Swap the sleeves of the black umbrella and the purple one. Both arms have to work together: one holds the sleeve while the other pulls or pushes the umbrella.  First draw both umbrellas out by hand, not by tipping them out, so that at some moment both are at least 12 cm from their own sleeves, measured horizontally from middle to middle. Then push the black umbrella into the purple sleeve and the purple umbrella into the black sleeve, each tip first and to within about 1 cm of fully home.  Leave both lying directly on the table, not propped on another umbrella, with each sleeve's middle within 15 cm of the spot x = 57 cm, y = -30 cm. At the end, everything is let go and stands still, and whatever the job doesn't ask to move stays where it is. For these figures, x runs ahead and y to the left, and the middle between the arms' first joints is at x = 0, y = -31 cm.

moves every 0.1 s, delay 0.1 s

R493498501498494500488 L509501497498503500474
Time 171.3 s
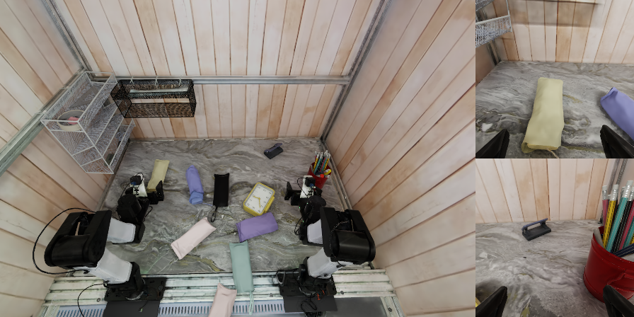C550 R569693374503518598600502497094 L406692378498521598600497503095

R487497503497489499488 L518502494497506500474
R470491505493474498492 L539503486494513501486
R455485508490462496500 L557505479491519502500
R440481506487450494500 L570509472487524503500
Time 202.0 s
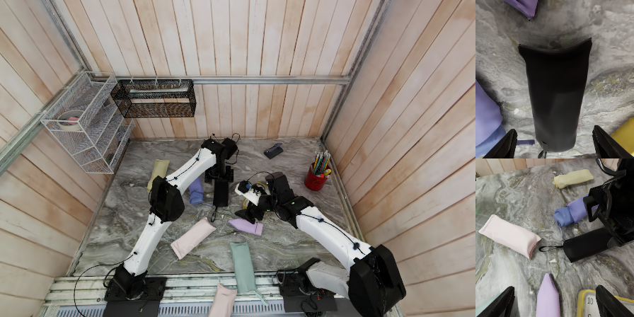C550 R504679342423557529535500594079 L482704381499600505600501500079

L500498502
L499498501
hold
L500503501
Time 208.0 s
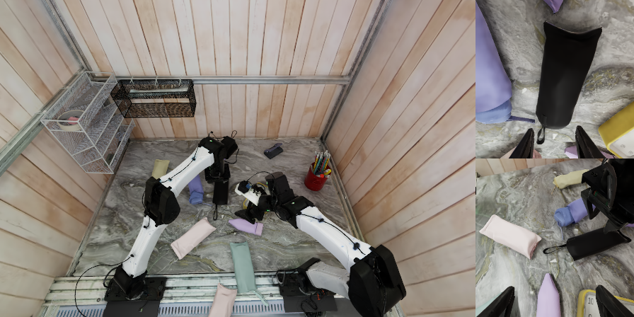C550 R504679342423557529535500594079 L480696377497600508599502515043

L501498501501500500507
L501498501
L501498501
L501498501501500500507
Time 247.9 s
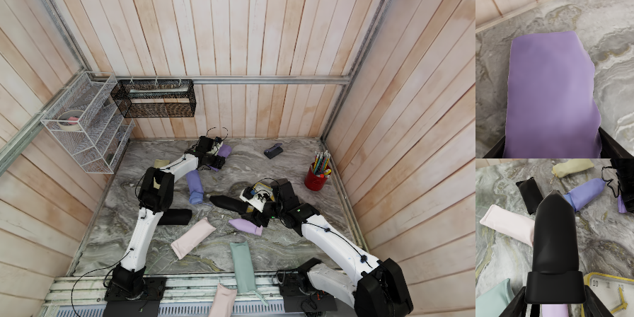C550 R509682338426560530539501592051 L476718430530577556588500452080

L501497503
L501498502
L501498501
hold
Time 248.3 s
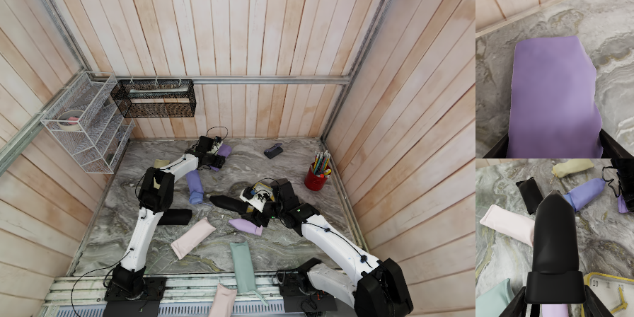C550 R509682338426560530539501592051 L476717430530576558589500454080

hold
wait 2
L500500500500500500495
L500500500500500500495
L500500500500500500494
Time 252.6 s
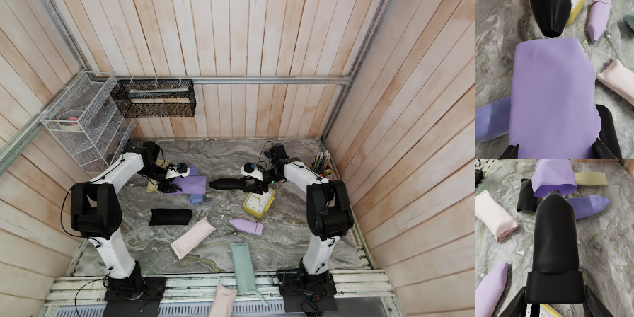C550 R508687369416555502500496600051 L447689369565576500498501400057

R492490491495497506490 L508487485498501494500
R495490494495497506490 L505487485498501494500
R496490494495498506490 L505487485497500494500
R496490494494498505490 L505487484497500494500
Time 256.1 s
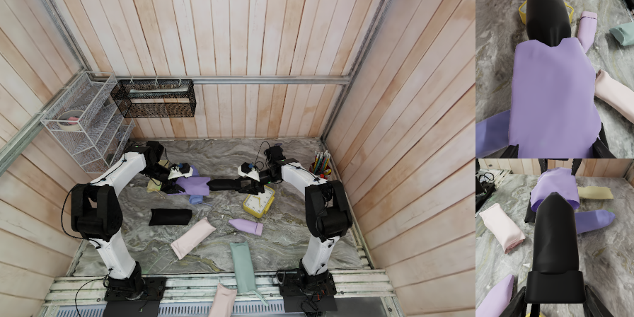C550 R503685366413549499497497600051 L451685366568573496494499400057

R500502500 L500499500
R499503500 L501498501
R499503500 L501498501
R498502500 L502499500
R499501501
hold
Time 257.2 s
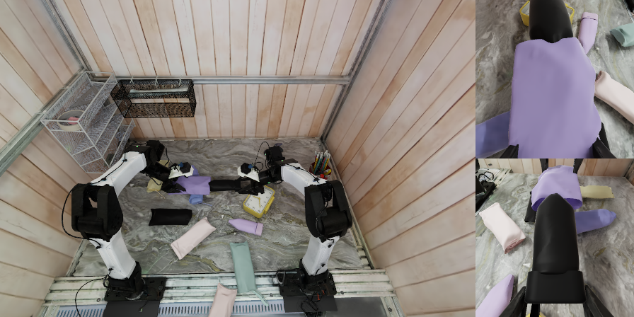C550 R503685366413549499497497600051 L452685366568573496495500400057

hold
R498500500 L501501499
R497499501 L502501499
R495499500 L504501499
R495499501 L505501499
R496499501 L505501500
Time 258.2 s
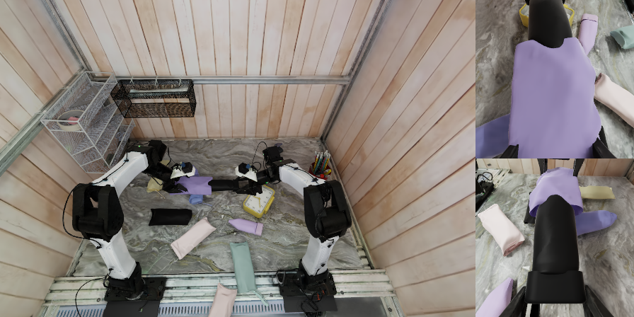C550 R501685366413550499497498600051 L453685366568573496495499400057

R494499500 L507500499
R494499500 L508500499
R493499499 L509499499
R495499499 L506499499
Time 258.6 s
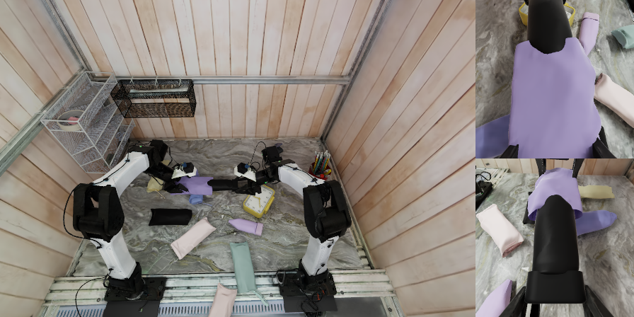C550 R500685367414550499498498600051 L454685366567574496495499400057

R495499499 L506499499
R496499499 L505499499
R496499499 L505499499
R497499499 L505499498
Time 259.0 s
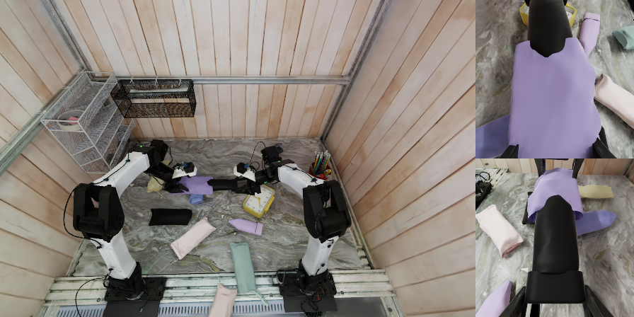C550 R500685367414550500498498600051 L454685367567574496496499400057

R497499499 L505499498
R498499499 L505499498
R498498499 L504498498
R498498499 L503497498
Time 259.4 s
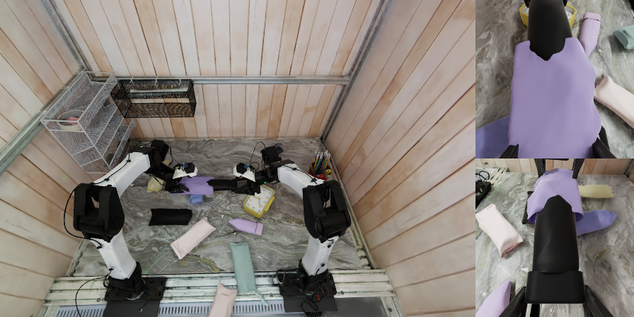C550 R500686367414551500498498600051 L455686367567574496495499400057

R498498499 L502497498
R498498499 L502497499
R498498500 L502497499
R499498500 L501497499
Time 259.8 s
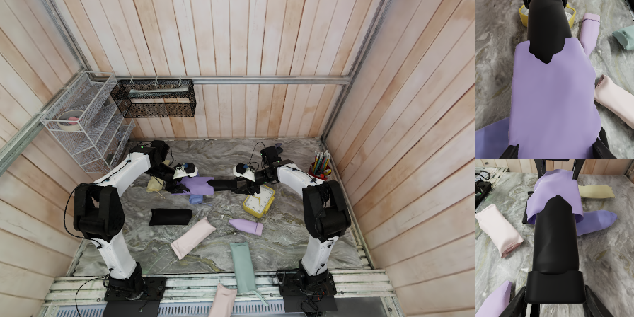C550 R499686367414551500498497600051 L455686366568574496495499400057

R499498500 L501497499
L501498499
L501498499
L500498500
hold
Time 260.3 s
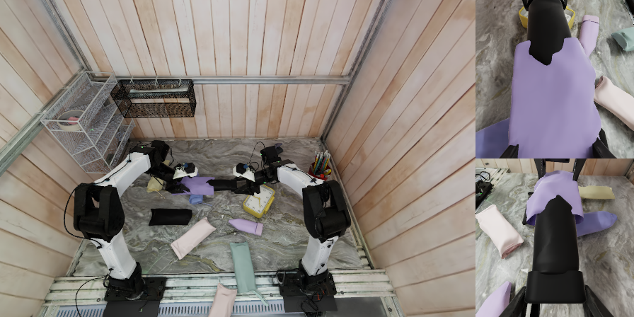C550 R499685366413550499498497600051 L455685366568573496495499400057

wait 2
R498499500 L501499500
R497500500 L502499500
R496500500 L503499500
R494500500 L504499500
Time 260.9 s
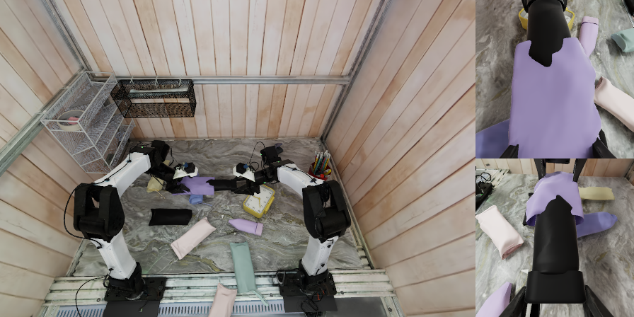C550 R499685366413550499497497600051 L456685366569573495495498400057

R493500500 L506499501
R492500500 L507499501
R491500500 L508500501
R490500500 L509499501
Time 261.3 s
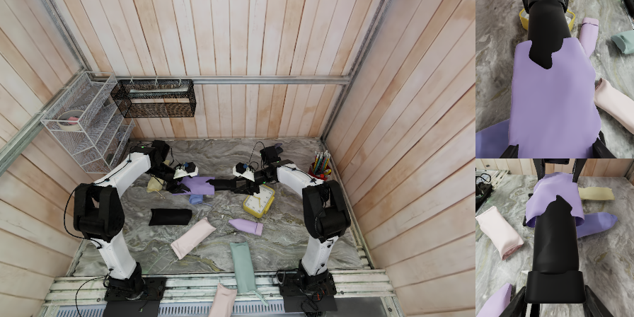C550 R499685366413550499498498600051 L456685366569573495496497400057

R489500500 L510500500
R488500500 L511500500
R487500500 L512500500
R486500500 L513500500
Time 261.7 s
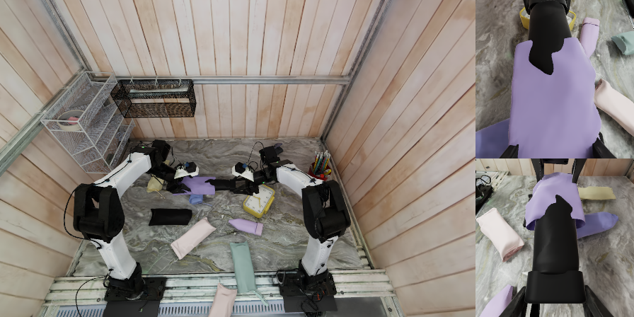C550 R498685366413550499499500600051 L457685366568574496497497400057

R486499500 L514499500
R485499500502498500490 L515499500502502499500
R485499500503498500490 L516499500502503498500
R484498500503498501490 L517498500503503498500
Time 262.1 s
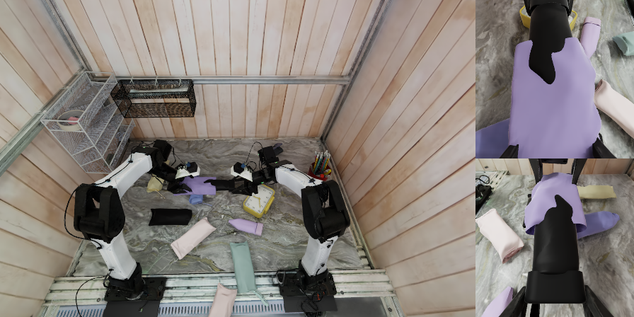C550 R497685366414551499499501600051 L457685366567574495498496400057

R483498501503498501490 L518498500503503497500
R482497501504498501490 L518497500503503497500
R482497501504497502490 L519497500503503497500
R481496501504497502490 L519496500503504497500
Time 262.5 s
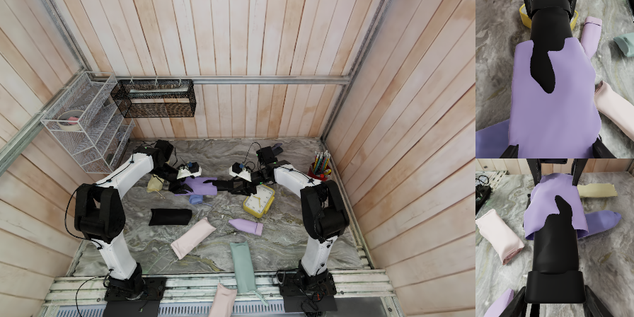C550 R496686366414551499500502600051 L458686366566575496499495400057

R481496501505497502490 L520496501504504496500
R481495501505497502490 L520495501504504496500
R481495502505497502490 L520495501504504496500
R481495502505497502490 L521495501504504496500
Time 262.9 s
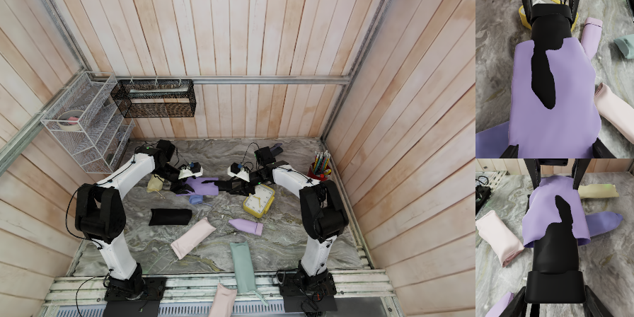C550 R494686365414551499500502600051 L460686365566575495499494400057

R480495502505497502490 L521495502504504496500
R480494502505497502490 L521495502505504496500
R480494502506497502490 L522495502505504495500
R479494503506497502490 L523494502505505495500
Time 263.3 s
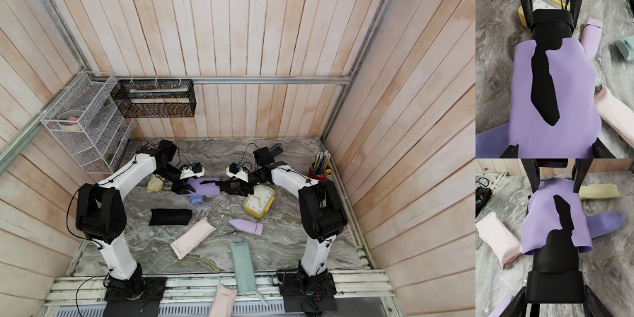C550 R493686365414551498500503600051 L461686365565576495500494400057

R479494503506497502490 L523494502505505495500
R480494503506497502490 L522494503505505495500
R482493503506498502490 L520494504505505495500
R484493504506498502490 L518493504506504495500
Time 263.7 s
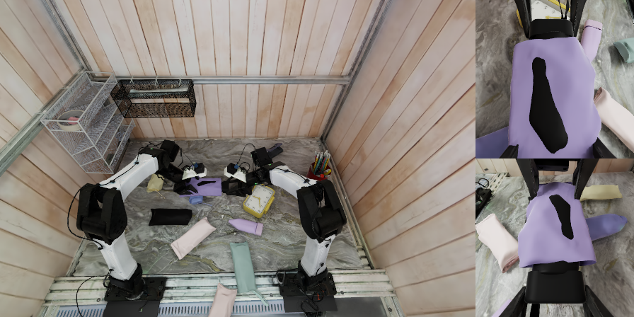C550 R491686365414551498499504600051 L463686365565576495500493400057

R485493504506498502490 L517493505506504495500
R487493505507498502490 L516494505506504495500
R487494505507498502490 L514494505505504495500
R488494505507498502490 L513494505505504495500
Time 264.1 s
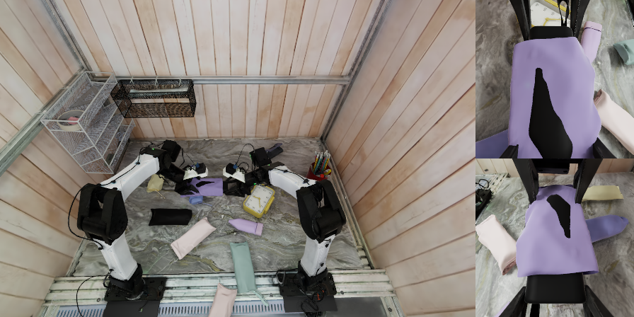C550 R490686365414551498499503600051 L464686365565576495499494400057

R489494504506498502490 L512494504505504495500
R491494504505498501490 L512494504505504495500
R491494504505498501490 L511494504504504495500
R492494503504498501490 L510495503504503495500
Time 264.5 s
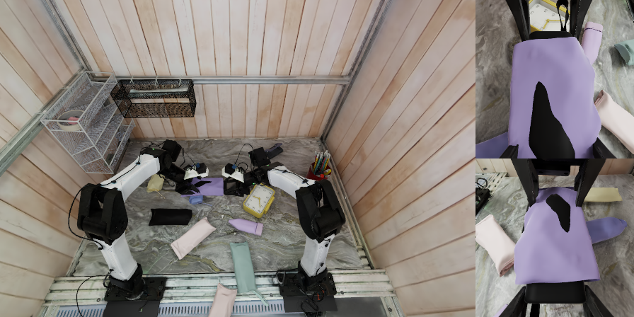C550 R489686365414551498499501600051 L465686365565576496499495400057

R494495502504498502490 L510495502503503496500
R495495502503498502490 L510495502503503496500
R495495501503498502490 L509495502503503496500
R495495501503498502490 L508495501502503496500
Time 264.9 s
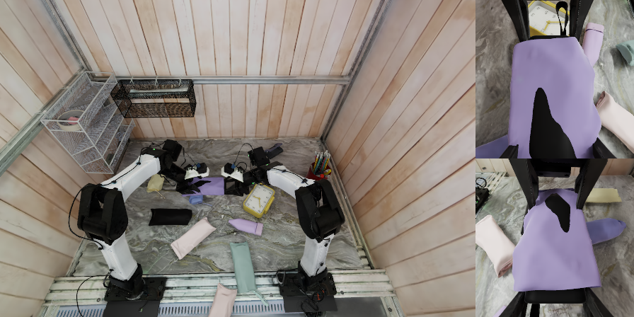C550 R488686366414551499499501600051 L465686366566575496498497400057

R496495501503499501490 L507495501502503496500
R496496501503499501490 L507496501502503496500
R497496501503499501490 L506496501502502497500
R498496501 L506496501502502497500
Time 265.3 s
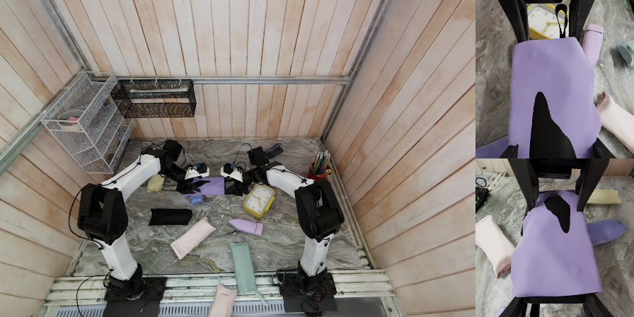C550 R488686366414551499498500600051 L466686365566575496498497400057

R498496501 L506496501502502497500
R498496501 L505496501502502497500
R499497501 L505497501501502497500
R499497500 L504497501501502497500
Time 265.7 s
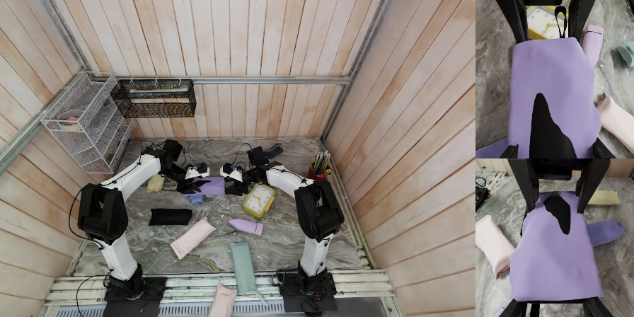C550 R487685366414551499498499600051 L466685366567575496498497400057

R499497500 L504497501501502498500
R499498500 L504497501501502498500
R500498500 L504497501501502498500
R500498500 L504497501501502498500
R500498500 L504497501501502498500
R500498500 L504498501501502498500
R500498500 L504497501501502498500
R500498500 L504497501501502498500
R500498500 L504498501501502498500
R500498500 L504497501501502498523
R500498500 L504498501501502498523
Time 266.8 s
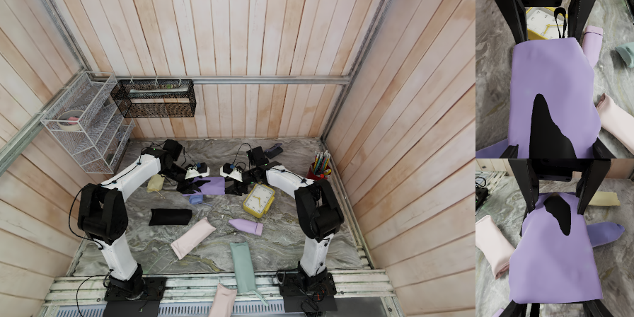C550 R486685366413550499496497600051 L468685365568573495496498400066

R503500501 L499500502501500500514
R512505506496504498490 L487507506499496505500
R513507507496505497490 L483510506498495507500
R513507506496505497490 L484511505498495507500
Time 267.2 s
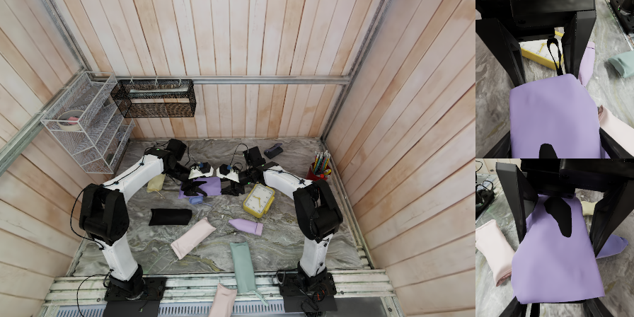C550 R484683365412548497493494600051 L472682364572569494491500400079

R509507503496504497490 L486510504499496507500
R505507499497502497490 L491509502499497506500
R503506497497502497490 L490504500498499505500
R502506498498501497490 L488498499498499503500
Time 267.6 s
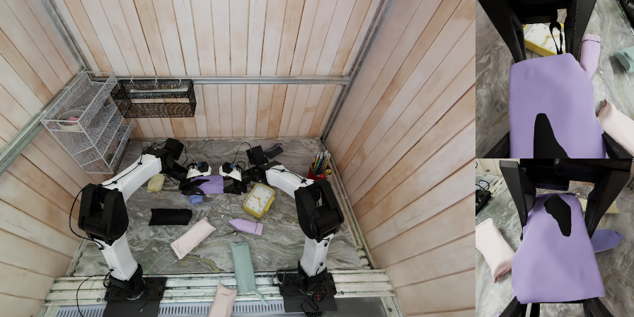C550 R486683366412548498495496600051 L469683366569572496494500400079

R503498501498508497490 L479487499
R505490505499515496490 L472477499
R508470513500532496490 L462481493
R510450520503545497490 L457488485501501500500
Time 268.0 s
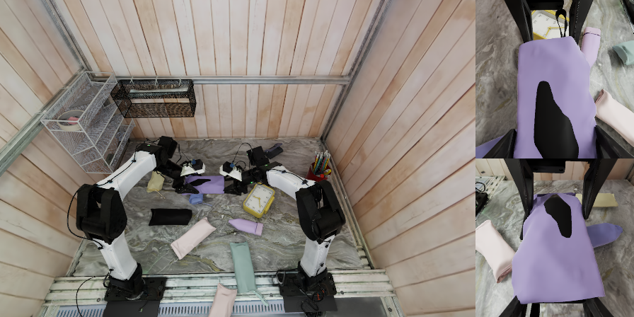C550 R488683366415552505507501600052 L459680368568574498497499400079

R506452531505553499490 L452508472
R505461545507558502490 L447524462499500501500
R505489567511560503490 L440543455495499503500
R510510588515564502490 L440551452493499504500
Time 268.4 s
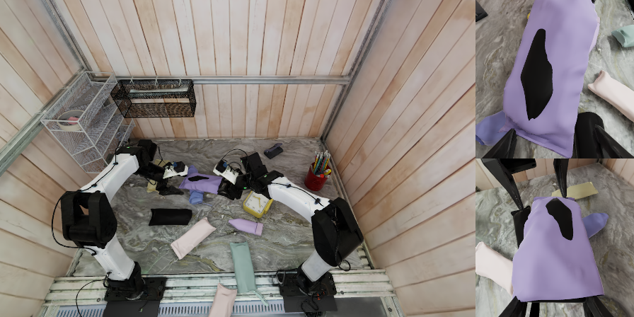C550 R485677365427559534545504589052 L442685362568573501501501400080

R502526580515556503490 L449544459498502503500
R495545566510549502490 L454535465504503502500
R497547554509543502490 L467523474506504501500
R500535550511539502490 L477516480507504501500
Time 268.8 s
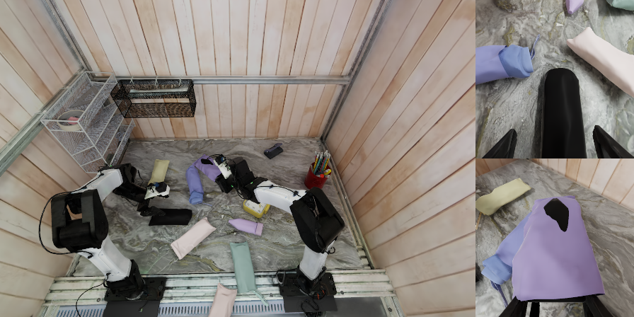C550 R482695381452561563578498562051 L424700350567575499504494400080

R502518545514532504490 L490506489506505500500
R500505541516526506490 L498501493505504500500
R500502533516519507490 L502498496503503500500
R500507526515514506490 L503497496
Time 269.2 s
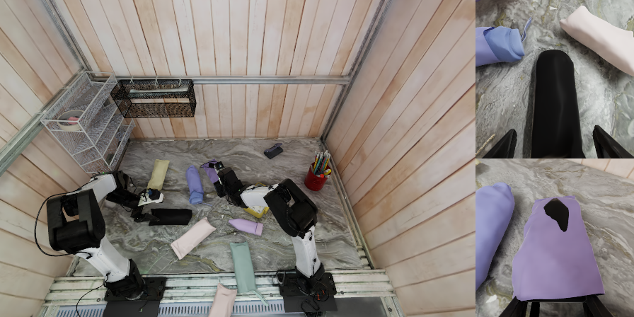C550 R482709387466562571589495546051 L421702348566575500501499400080

R501511520513510505490 L503497495
R502514515512509503490 L504497495
R505513511509508501490 L504497495
R508513507507507500490 L503497497
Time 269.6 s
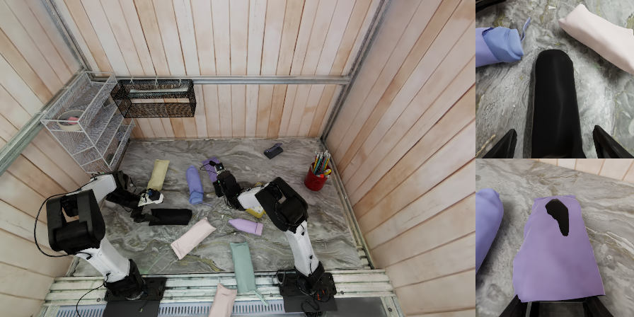C550 R480714392466554577591497542051 L421702347566575500500500400080

R509510504505507499490 L502498498
R510509503505507498490 L502499498
R510508503504507497490 L502499498
R511508502504507497490 L501499499
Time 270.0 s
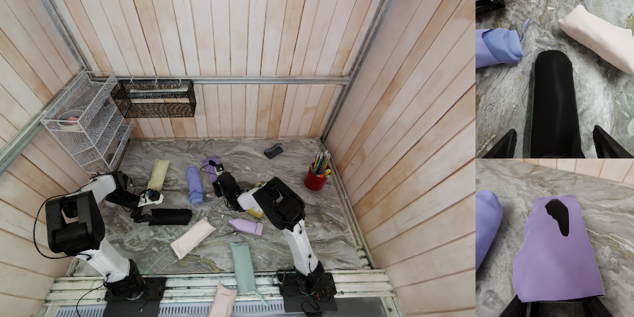C550 R480714392466552578591498541051 L421702347566576500500500400080

R511508502504507497490
R511508502504507497490
R511507502503506497490
R511505503502506497490
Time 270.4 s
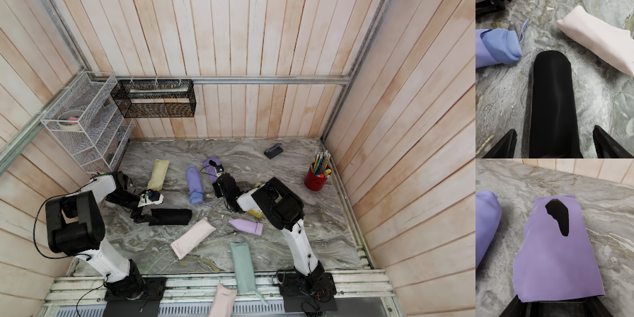C550 R480715392467550580592497540051 L421702347566575500500500400080

R510504503501505497490
R508504502500504497490
R506504501500502498490
R504503500
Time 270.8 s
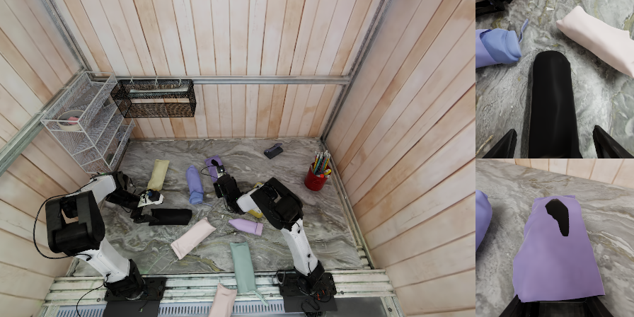C550 R482716393471549582593495536051 L421702347566575500500500400080

R502503499
R501503499
R500503499
R500502499
R500502499
R500502499
R499502499
R499502498
R499502499
R500502499
R500502499
R500502499499499499529
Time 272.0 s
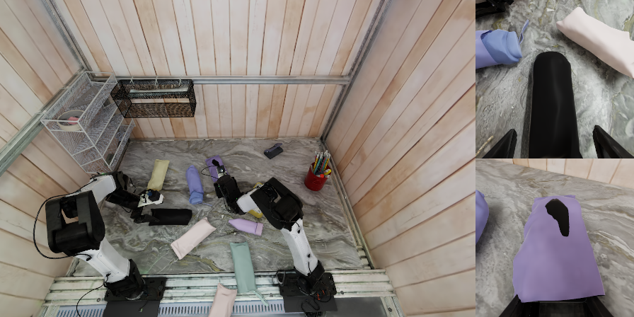C550 R482716393471549582593495536051 L422701347566575500500500400080

R499502499499499499529
R499501499499499499525
hold
R498498500
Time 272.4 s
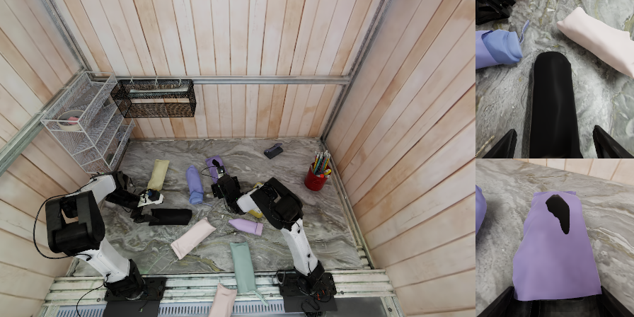C550 R483717392472551581593494536079 L422701347566575500500500400080

R498497501
R498491499
R499485498
R500473494
R503460491
R503452490
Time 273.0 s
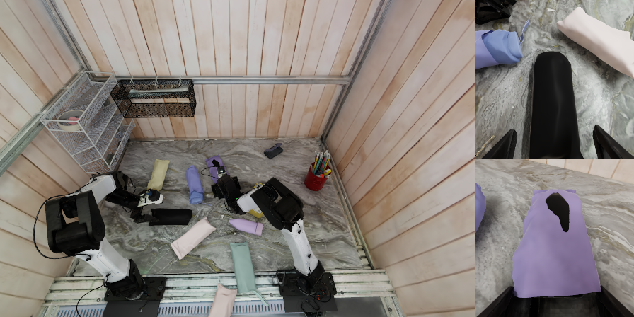C550 R484715391473553580593493536079 L422701347566575500500500400080

R501449491502500503500
R502459489502499503500
R505469485500498501500
R505480487
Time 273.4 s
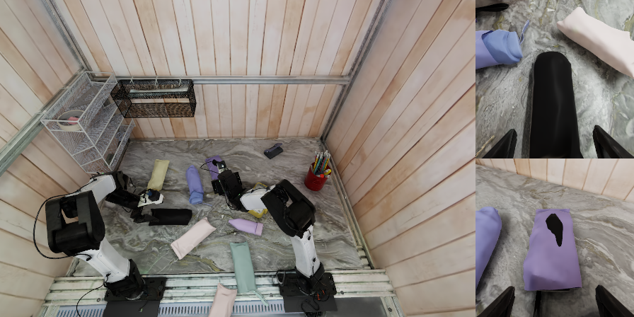C550 R485704389472551581593494537079 L422701347566575500500500400080

R501484491
R498485495
R498486496502499502500
R498485497502499502500
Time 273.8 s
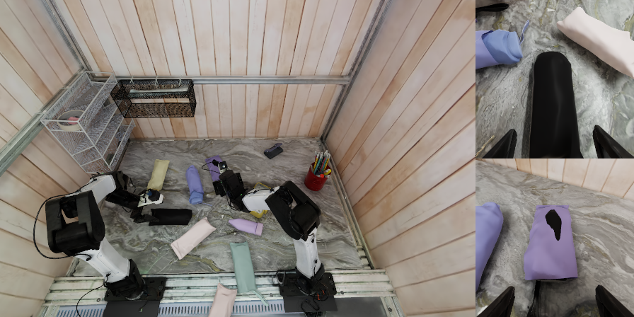C550 R486704387472553580593493537079 L422701347566575500500500400080

R497484497503499503500
R497484499503499503500
R497488500502499502500
R498494501
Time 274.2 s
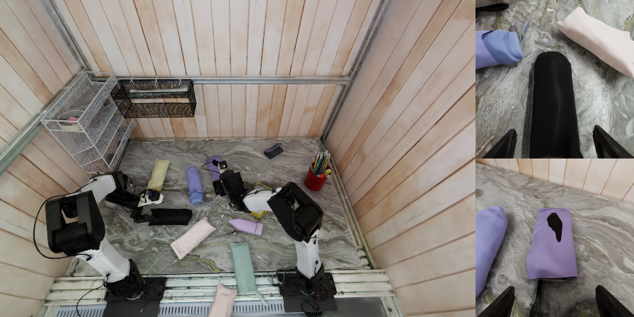C550 R485700387470552580592494538079 L422701347566575500500500400080

R499498501
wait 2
R511498487500494500495
R523497473499488500495
R539498456498480500500
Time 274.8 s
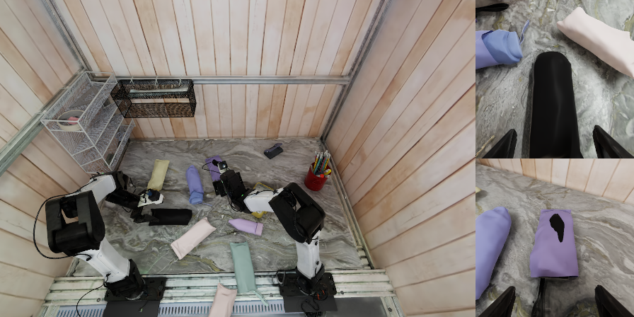C550 R488701382466553578590494543075 L422701347566575500500500400080

R546496450499474501500
R546498445499469502500
R542501440499466501500
R538504436498463500500
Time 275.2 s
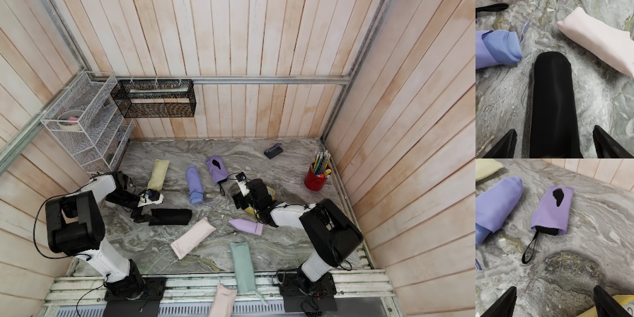C550 R508700366450554567578496562075 L422701347566575500500500400080

R538508431496461499500
R538513428494461498500
R537518423492460497500
R530519423491462498500
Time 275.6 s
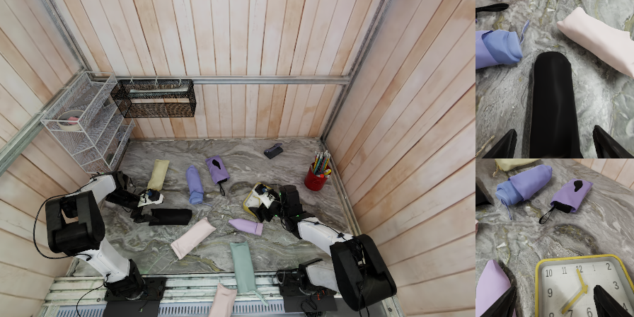C550 R525698351434555552557492581075 L422701347566575500500500400080

R525517424490464500500
R513511435491471503500
R505501450493477506500
R497497466494484506500
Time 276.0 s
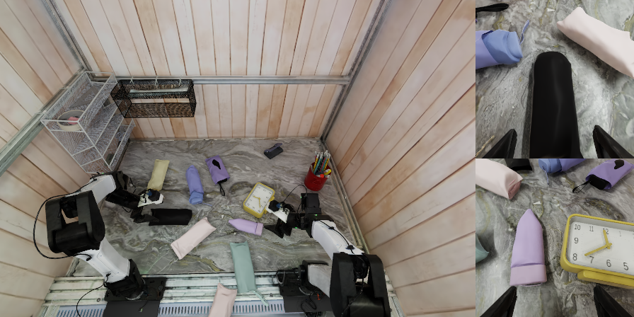C550 R534703335426560531535494593075 L422701347566575500500500400080

R495496478495490506500
R495496486495494505500
R496496490495497505500
R497496493494498505500
